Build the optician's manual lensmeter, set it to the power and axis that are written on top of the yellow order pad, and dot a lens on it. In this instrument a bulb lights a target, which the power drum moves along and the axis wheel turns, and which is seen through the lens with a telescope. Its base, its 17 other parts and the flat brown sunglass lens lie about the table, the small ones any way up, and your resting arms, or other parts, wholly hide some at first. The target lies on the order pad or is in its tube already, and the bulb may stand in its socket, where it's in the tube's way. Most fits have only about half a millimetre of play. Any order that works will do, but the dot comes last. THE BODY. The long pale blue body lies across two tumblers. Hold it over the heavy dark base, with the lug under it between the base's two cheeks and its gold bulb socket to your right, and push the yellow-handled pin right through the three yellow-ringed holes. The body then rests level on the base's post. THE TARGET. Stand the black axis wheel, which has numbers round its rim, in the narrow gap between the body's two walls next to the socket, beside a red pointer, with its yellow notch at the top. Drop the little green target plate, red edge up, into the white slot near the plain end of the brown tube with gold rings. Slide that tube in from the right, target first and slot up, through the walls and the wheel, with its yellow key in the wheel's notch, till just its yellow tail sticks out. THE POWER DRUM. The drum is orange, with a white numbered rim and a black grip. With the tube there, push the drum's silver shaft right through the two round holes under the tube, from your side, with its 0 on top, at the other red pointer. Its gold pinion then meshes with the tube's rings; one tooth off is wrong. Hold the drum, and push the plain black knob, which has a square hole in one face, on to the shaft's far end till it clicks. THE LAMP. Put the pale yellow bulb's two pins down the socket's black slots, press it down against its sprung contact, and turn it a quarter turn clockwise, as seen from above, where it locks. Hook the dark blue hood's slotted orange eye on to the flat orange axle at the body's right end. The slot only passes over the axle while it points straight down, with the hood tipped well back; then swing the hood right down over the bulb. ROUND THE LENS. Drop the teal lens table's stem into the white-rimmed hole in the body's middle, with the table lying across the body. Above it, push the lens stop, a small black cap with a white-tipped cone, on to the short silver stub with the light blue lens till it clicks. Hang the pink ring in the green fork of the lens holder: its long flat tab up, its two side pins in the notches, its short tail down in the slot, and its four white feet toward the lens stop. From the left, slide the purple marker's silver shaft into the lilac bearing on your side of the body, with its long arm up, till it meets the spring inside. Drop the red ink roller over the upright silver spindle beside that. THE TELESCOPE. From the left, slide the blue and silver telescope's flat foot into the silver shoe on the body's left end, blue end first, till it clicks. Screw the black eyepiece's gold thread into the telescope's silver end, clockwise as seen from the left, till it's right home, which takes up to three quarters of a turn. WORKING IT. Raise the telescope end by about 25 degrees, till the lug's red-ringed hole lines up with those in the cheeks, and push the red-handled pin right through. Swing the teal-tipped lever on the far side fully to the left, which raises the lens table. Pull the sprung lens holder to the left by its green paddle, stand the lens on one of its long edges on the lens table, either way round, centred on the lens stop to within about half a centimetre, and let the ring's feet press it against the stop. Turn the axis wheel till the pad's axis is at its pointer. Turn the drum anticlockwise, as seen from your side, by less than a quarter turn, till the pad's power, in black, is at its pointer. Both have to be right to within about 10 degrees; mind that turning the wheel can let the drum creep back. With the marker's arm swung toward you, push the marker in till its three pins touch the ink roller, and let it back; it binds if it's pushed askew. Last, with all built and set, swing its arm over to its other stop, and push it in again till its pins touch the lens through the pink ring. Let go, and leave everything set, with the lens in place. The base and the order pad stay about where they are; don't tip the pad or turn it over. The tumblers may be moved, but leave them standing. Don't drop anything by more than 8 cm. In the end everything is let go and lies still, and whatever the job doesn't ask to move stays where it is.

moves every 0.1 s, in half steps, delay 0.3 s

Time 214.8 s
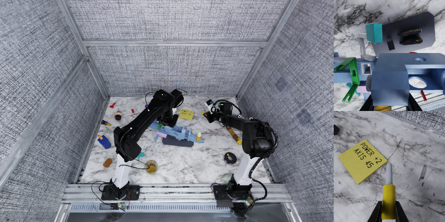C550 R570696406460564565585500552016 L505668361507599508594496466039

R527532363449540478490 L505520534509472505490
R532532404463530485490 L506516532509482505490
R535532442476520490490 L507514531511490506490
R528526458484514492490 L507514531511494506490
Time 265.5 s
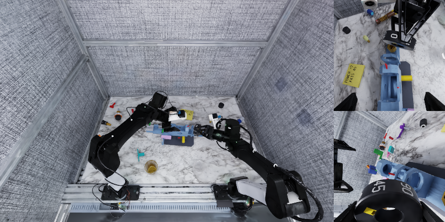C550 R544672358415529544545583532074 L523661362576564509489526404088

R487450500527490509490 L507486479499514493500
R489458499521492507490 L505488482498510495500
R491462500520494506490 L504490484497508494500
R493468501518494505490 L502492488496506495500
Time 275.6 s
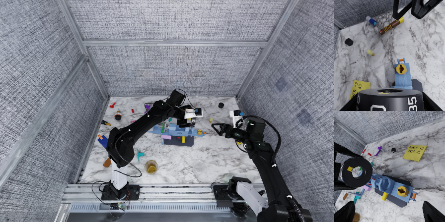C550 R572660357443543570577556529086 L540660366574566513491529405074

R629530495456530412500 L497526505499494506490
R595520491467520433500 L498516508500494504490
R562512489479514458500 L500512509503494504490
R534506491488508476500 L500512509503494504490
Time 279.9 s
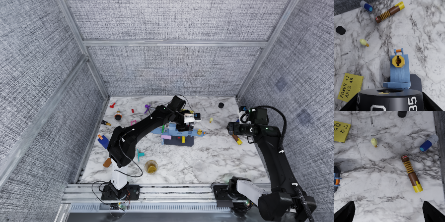C550 R598665358501580560600500499086 L539672367570570514493526404074

L501536503
L501534503503500499490
L501530503
L501526503
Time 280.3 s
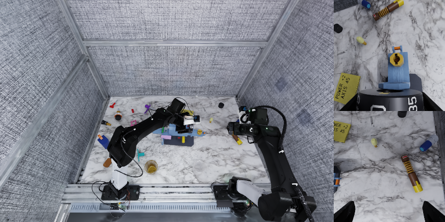C550 R598665358501580560600500499086 L539677366570570513493525404074

L500524504
L500524504
L501522503
L501524503
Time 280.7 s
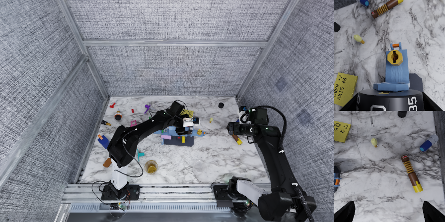C550 R598665358501580560600500499086 L539681366570570514493526404074

L501526503
L501524503
L501520503
L501518503
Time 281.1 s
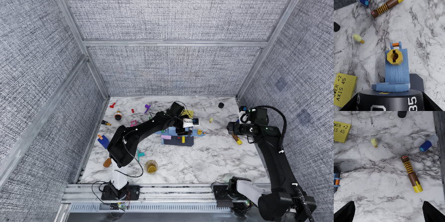C550 R598665358501580560600500499086 L539682366571569514493527404074

L501518503
L501518503
L500518504
L500518504
L499516502
L500514500
L498508499
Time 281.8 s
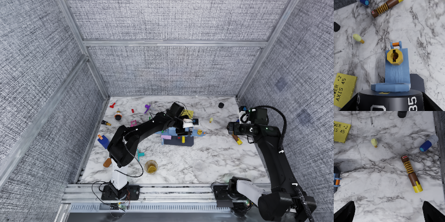C550 R598665358501580560600500499086 L539683366571569514493527404074

hold
hold
L498502499501500503516
L498502499499500502516
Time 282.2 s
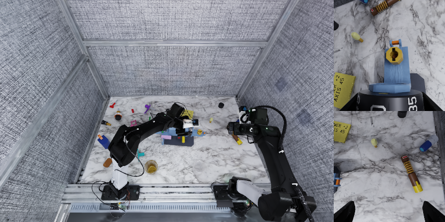C550 R598665358501580560600500499086 L539685367571569514493527404074

L498502499499498502513
hold
hold
hold
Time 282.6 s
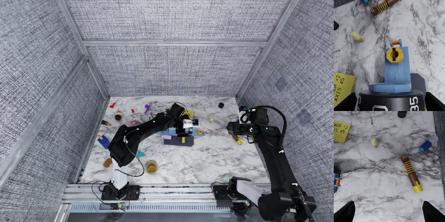C550 R598665358501580560600500499086 L539685367570569515493527404088

hold
hold
hold
hold
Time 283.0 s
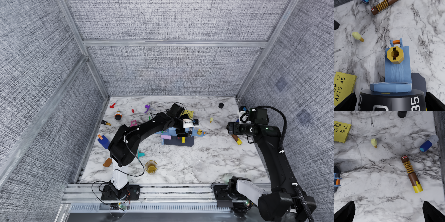C550 R598665358501580560600500499086 L539685367570570515494527404089

R515518497499494497500 L484488496
R529536492500490496500 L467474494
R543562486500482491489 L455460488
R549582480499476488489 L447440486
R542578484502470488494 L449428485505504496500
R540572489509466487492 L468442483503506495500
R540570492512464486493 L482464482500506496500
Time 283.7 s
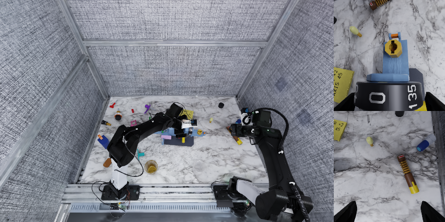C550 R603670357501580560600498501079 L535685367568572515495525403089

R537570490512466486500 L493482483498506499500
R536570492515466485492 L495486484498506499500
R535572493515466485492 L497484485499506497500
R534572491515468485500 L498482487500506496500
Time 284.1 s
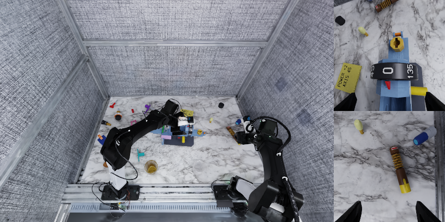C550 R612682354499579561599493511069 L531679367569571517495527404089

R519552494511474488500 L498480490500504496500
R513542498513476489493 L499482493
R509538496512480490493 L497488496
R510546489508482493500 L498494499
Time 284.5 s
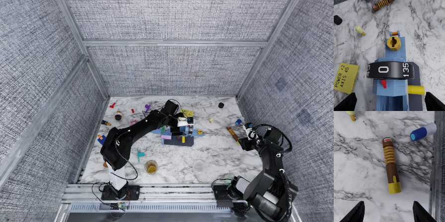C550 R620692352497576565597485521061 L531679366569571515494526404089

R506546488505486496500
R501538489504486497500
R498534490504488500500
R498534487502490501500
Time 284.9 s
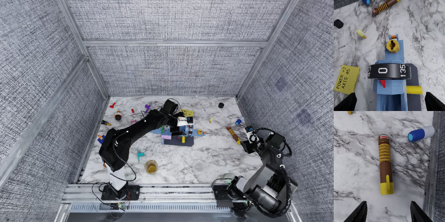C550 R624696352497572570594478527055 L530676365570570514493526404089

R494536486502490501500
R492538485501492503500
R490536484501492503500
R488532485499494506500
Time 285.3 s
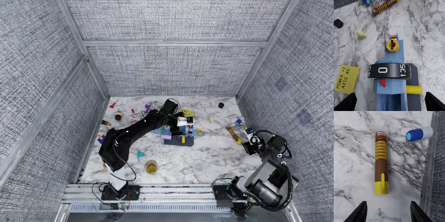C550 R626698353497569572592473529055 L530676365570570514493526404089

R485526485499494506500
R482524486496496507500
R482524486495496509500
R481526484495498509500
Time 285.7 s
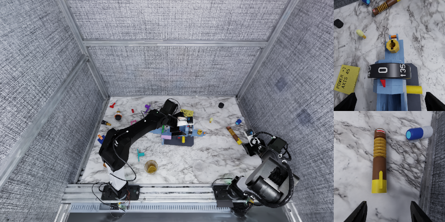C550 R628700352498568573590470531055 L530676365570570514493526404089

R481526484494498511500
R482522486495498509500
R489514492496498507500
R492508494
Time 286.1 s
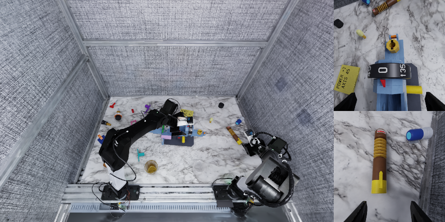C550 R627700352497568573590470532055 L530676365570570514493526404089

R494506495
R496506495
R496504495
R497504496
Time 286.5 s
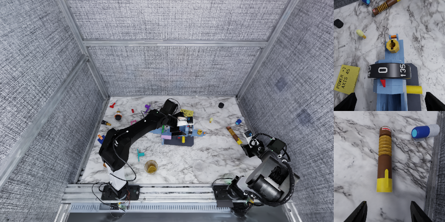C550 R626702351494568573590473533055 L530676365570570514493526404089

hold
hold
hold
hold
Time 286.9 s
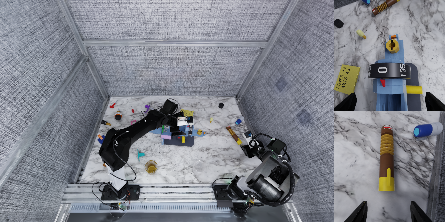C550 R625703351493569572591474533055 L530676365570570514493526404089

R497516514
R495530527503500499500
R497534532
R505522534506502497500
R516508533509504491500
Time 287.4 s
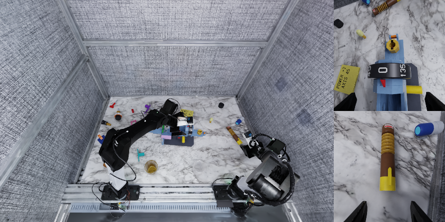C550 R625704351492570571591475534055 L530676365570570514493526404089

R518502530509504491496
R514502525506504492495
R514500521505504491500
R512500520504504493500
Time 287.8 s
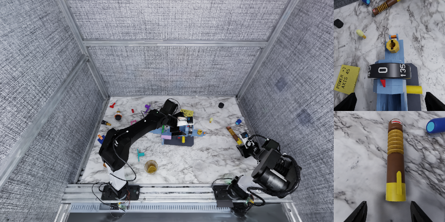C550 R623710353489569571591478535054 L530676365570570514493526404089

R514502516504506493500
R512504515503506495500
R512504515501506494500
R512502515501506494500
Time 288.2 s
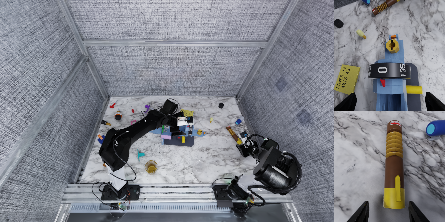C550 R623711355489568572591476535050 L530677365570570514493526404089

R512502515502506492500
R514502516502506492500
R514506516501506494500
R513506518501506494500
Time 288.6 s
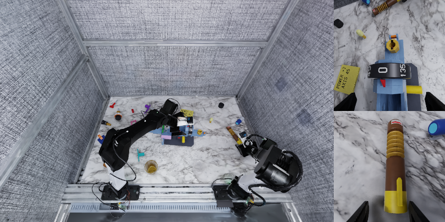C550 R623712356489568572591477535050 L530677365570570514493526404089

R514502516501506494500
R515496515504506493500
R516494513504506493500
R515496510502506492500
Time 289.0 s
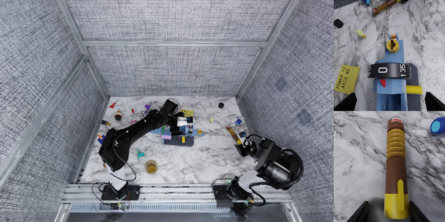C550 R623714357489568572591477535050 L530677365570570514493526404089

R513496509501506494500
R511498508501506494500
R510498507500504496500
R507498504
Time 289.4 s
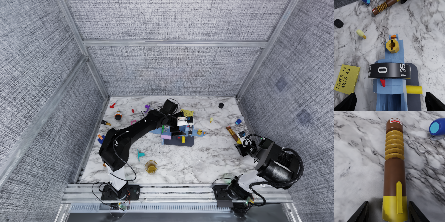C550 R623714358490568573591476535050 L530677365570570514493526404089

R505498503
R504498502
R503496504
R501496503
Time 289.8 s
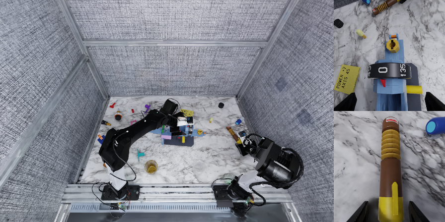C550 R624714358493568573591475533050 L530677365570570514493526404089

R501496503
R501496503
R501496503
R501496503
R501496503
R501496503
R501496503503500499466
R501498503503500499466
R499498502503500499482
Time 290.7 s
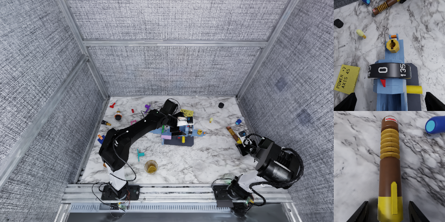C550 R624714358493568573591474533050 L530677365570570514493526404089

R499498502502500501487
R500498500502500501487
R500498500502500501487
R500482500
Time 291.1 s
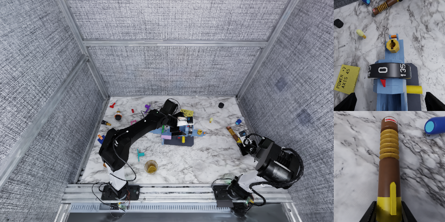C550 R624714358493568573591474533030 L530677365570570514493526404089

R500468500
R500444500
R501422503
R501438503
R496468495
R491498491495500506490
R491502491495500506490
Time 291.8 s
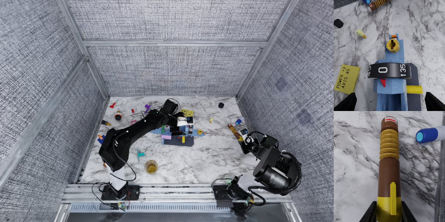C550 R625706359495567574590472532030 L530677365570570514493526404089

R494498495
R497496496
R498494499
R499492502
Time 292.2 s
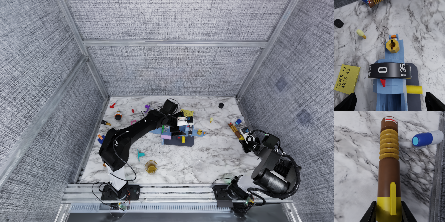C550 R625704359494568573591473532030 L530677365570570514493526404089

R501490503
R503490504
R503494504
R501496503
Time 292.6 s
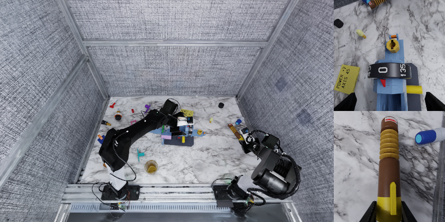C550 R624705358493568573591475532030 L530677365570570514493526404089

hold
hold
R480486503496484498490
R461472505495470497490
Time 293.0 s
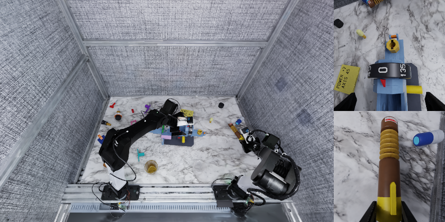C550 R624704358493568573591474532030 L530677365570570514493526404089

R430448509491446495490
R401436505488428496490
R380434496487416500490
R370440486483412502490
R367448478482410509490
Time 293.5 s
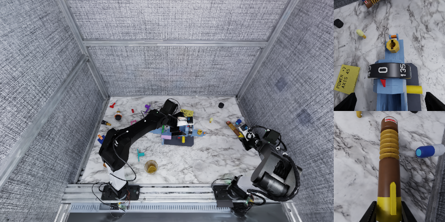C550 R620697362486569571585472545029 L530677365570570514493526404089

R367454474480410512490
R366472471481410515490
R365486468485410517490
R377512467486422518490
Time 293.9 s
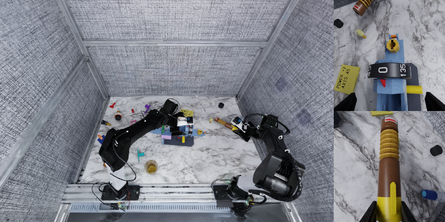C550 R605682366462572558557469576029 L530677365570570514493526404089

R392530469488432519490
R421538470489456517490
R445538476490472515490
R465532480492486511490
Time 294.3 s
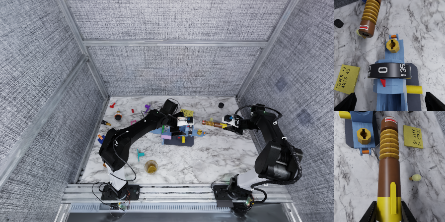C550 R587678367440572535521472594029 L530677365570570514493526404089

R472534481490492511490
R477536479488494510490
R480530478487496511490
R484526478487498511490
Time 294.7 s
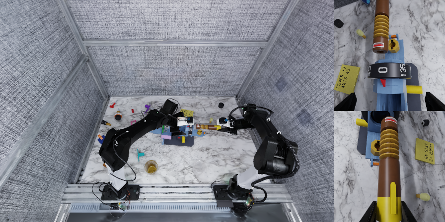C550 R580681366434571526508472596030 L530677365570570514493526404089

R484524478486498510490
R485522476486498510490
R485520476486498510490
R486520479486498509490
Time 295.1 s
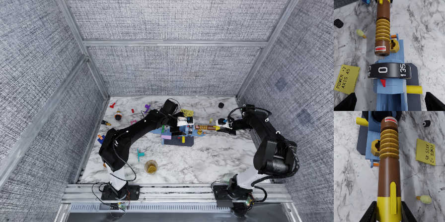C550 R579682367434570526507471595030 L530677365570570514493526404089

R490514484489498508490
R492506489493498505490
R497502494
R498500495
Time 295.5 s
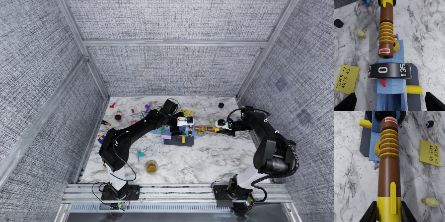C550 R578684365432569524508474596030 L530677365570570514493526404089

hold
hold
hold
hold
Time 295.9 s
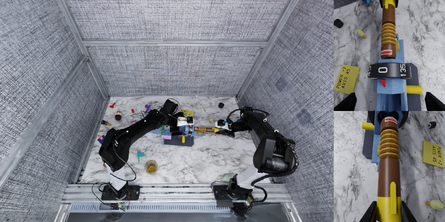C550 R578685364430568522508477597030 L530677365570570514493526404089

hold
hold
R495500502
R488498501
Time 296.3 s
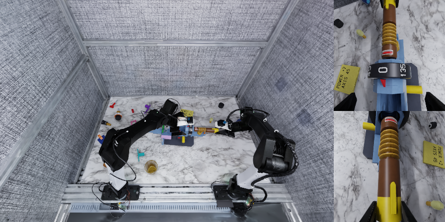C550 R577685364430568522507477597030 L530677365570570514493526404089

R483498502
R479496505
R487494507
R492492507
R497492505
R498492504
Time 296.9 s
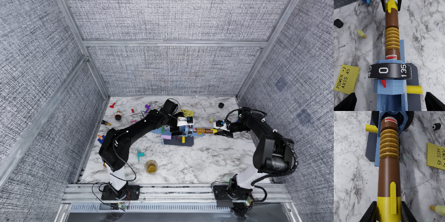C550 R575686363430568520506478597030 L530677365570570514493526404089

R496492503
R494492503
R494492503
R493492505
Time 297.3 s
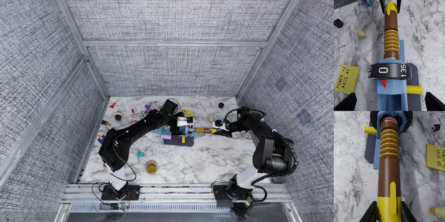C550 R574686364429568519507479598030 L530677365570570514493526404089

R488492505
R484492505
R485494503
R492496503
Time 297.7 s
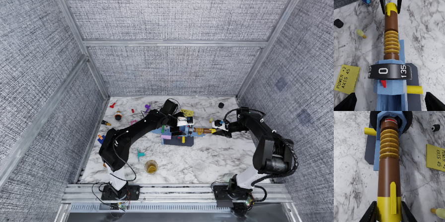C550 R573685364429568520507479597030 L530677365570570514493526404089

hold
R504498502
R504498502
R503496504
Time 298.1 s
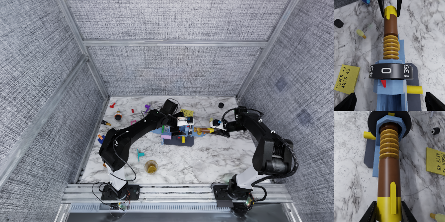C550 R570685364429567520507479597030 L530677365570570514493526404089

R503498504
R503498504
R504500505
R504500502
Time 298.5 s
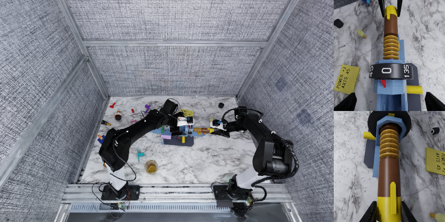C550 R570685364429568520507478597030 L530677365570570514493526404089

hold
hold
hold
R490500502
